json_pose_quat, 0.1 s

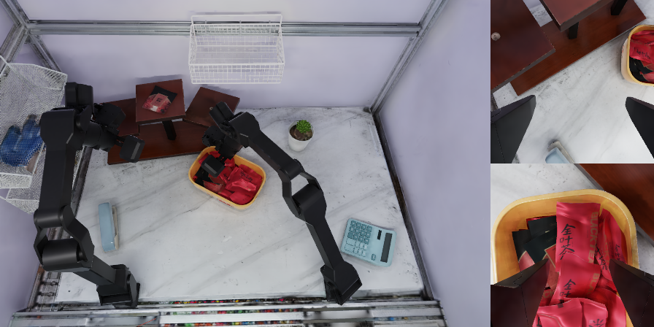R 398 39 90, 8 34 -94, 82 -56 -14, 57. L 364 297 251, 40 -18 -90, -42 -91 0, 86. Camera -101 -14 967, 48 -3 -87, -3 -100 2
{"right": {"position": [0.398, 0.039, 0.090], "rotation": [0.138, -0.875, -0.449, -0.115], "gripper": 0.057}, "left": {"position": [0.364, 0.297, 0.251], "rotation": [0.048, 0.951, -0.212, 0.219], "gripper": 0.086}}

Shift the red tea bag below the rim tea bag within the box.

{"right": {"position": [0.399, 0.040, 0.082], "rotation": [0.140, -0.873, -0.452, -0.116]}, "left": {"position": [0.364, 0.298, 0.251]}}
